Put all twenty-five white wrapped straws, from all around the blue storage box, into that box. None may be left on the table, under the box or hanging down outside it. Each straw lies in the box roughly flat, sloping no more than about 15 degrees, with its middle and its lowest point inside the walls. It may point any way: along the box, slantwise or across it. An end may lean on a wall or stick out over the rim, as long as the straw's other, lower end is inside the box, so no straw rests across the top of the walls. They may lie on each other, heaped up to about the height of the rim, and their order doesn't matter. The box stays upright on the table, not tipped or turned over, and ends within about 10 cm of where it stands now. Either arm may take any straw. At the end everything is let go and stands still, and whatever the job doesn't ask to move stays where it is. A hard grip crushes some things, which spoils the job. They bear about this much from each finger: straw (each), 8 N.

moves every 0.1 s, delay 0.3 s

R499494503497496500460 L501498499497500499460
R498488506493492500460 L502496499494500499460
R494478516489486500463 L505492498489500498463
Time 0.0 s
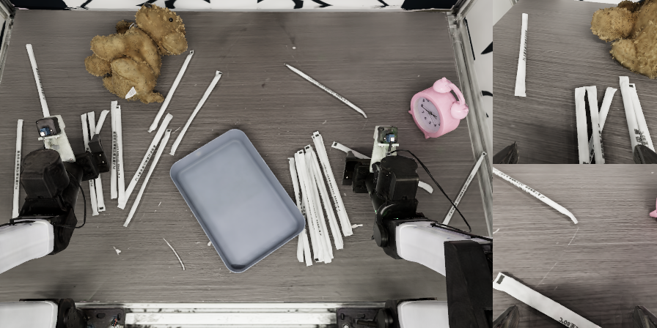C571 R563705330506562579600494497085 L404698335484550585598500518084

R492469525488482500482 L509486499486501497482
R488473525484479499491 L514489494481501496491
R486482518479477498500 L517498487475501495500
R485492514476476497500 L519506480471501495500
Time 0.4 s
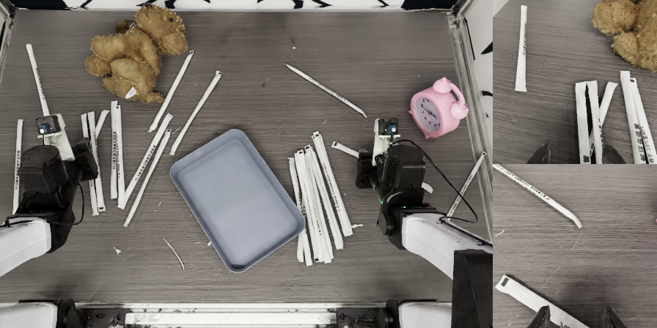C571 R563699335499567575600494507029 L404696335485556581598500518028

R486498512474475496500 L519509476469500495500
R487500511474476495500 L519509475468500495500
R488498512475476495500 L519509474468500495500
R488498513476476494500 L519512473467500495500
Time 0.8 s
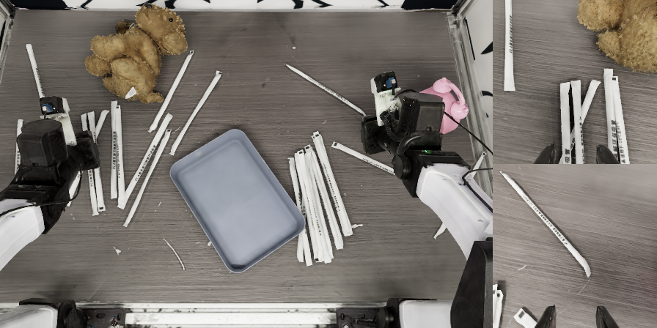C571 R560690346488575565597494525028 L409692335489570571599500516028

R487499512476476493500 L520512471467500495500
R487504511476476492500 L520511471467500496500
R486507510477475491500 L520509471468500496500
R486516506477476490500 L519508471469500496500
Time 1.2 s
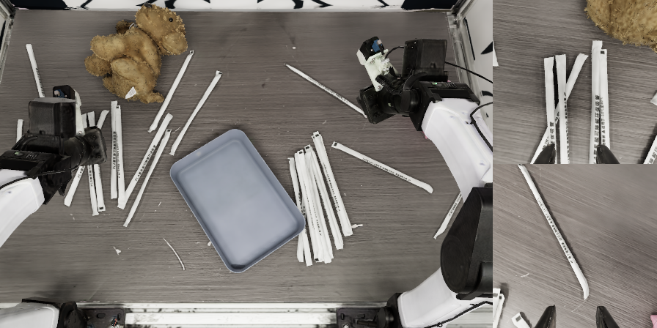C571 R558686357481587546588494546028 L415692332492586551599500516028

R489521501479478490500 L517508471471500496500
R494522493481483491500 L514506474476499497500
R498522487484486492500 L512506476480499497500
R500519485487489493500 L510505479484499498500
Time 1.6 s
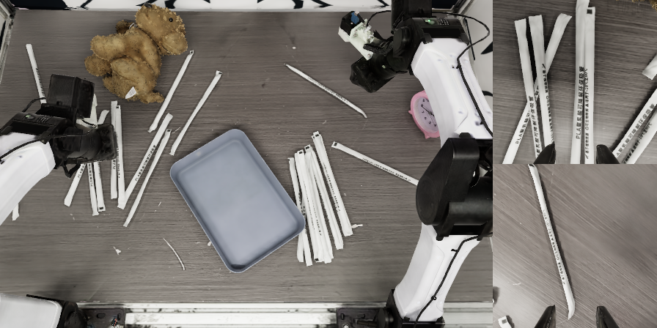C571 R554686369481594529575496565028 L421694328496596527599500515028

R500517487490491494500 L509505482487500498500
R500515491492493495500 L508504486489500499500
R499515493493494496500 L507503488490500499500
R499514495494495497500 L507503490491500499500
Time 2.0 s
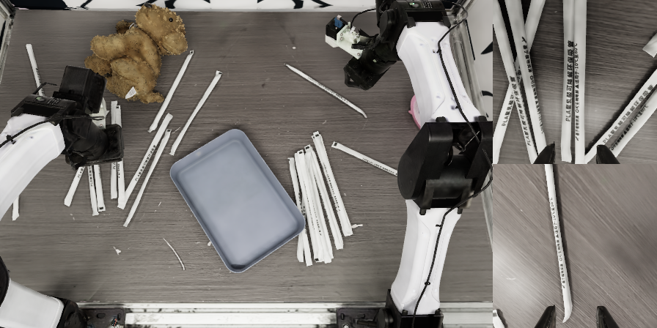C571 R553693369485598514565499576028 L424696324498599510599500515028

R499513495494495497500 L507503489491500499500
R499513496494495497500 L507503489491500499500
R498510495495496498500 L506501490493500500500
R498508494495497498500 L504500491494499500500
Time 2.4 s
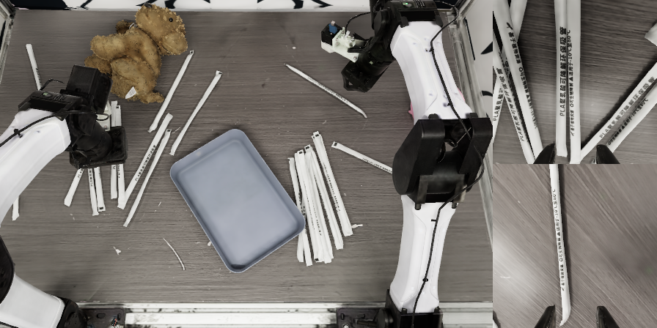C571 R553695369487598512562499578028 L426697323499600506599500514028

R499506492495498499500 L502499492495499500500
R499505493495498499500 L501499493495499500500
R499505493496498499500 L501499493495500500500
R499505494496499499500 L501499493495500500500
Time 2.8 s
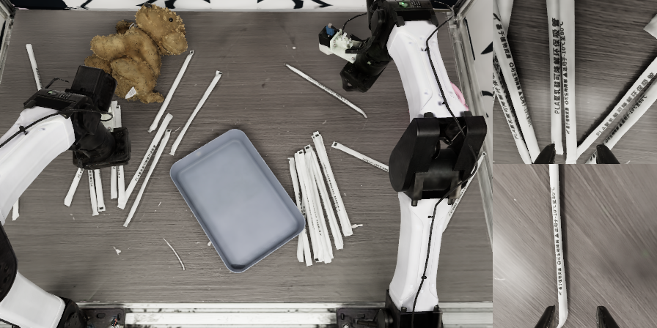C571 R553697369488599510560499580028 L427698322499600503599500514028

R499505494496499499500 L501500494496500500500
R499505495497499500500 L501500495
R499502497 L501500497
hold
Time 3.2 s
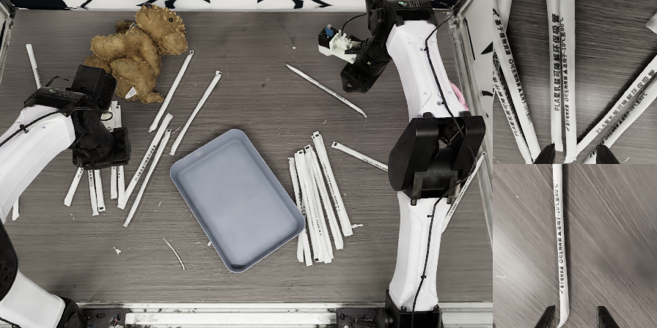C571 R553697369489599508559500580028 L427698322499600501599500515028

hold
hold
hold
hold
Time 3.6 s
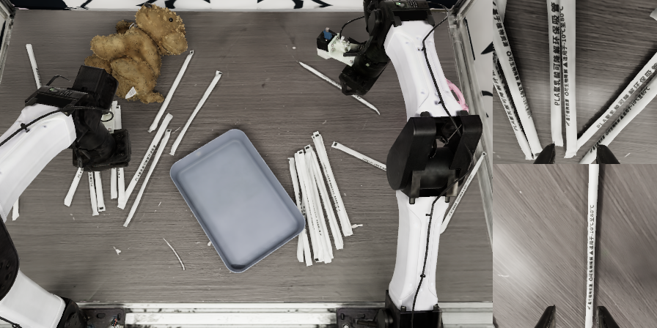C571 R553699368489599506559502581028 L427698320499600498599501515028

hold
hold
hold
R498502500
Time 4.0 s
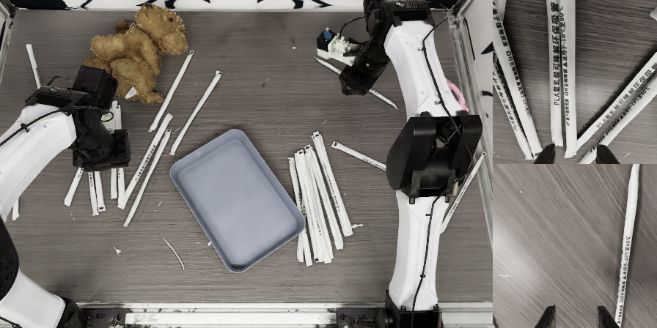C571 R553699368489599506559502581028 L427698320499600498599501515028

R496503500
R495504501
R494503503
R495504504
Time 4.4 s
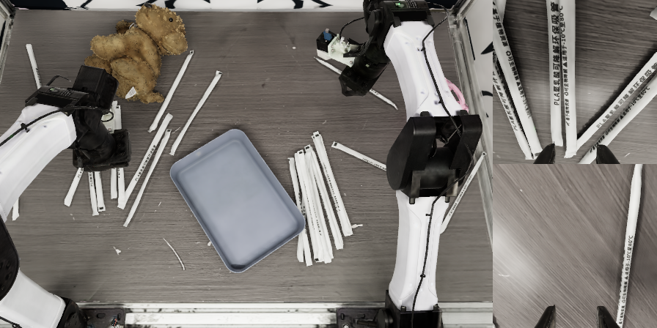C571 R553699367489599505559503581028 L427698320499600498599501515028

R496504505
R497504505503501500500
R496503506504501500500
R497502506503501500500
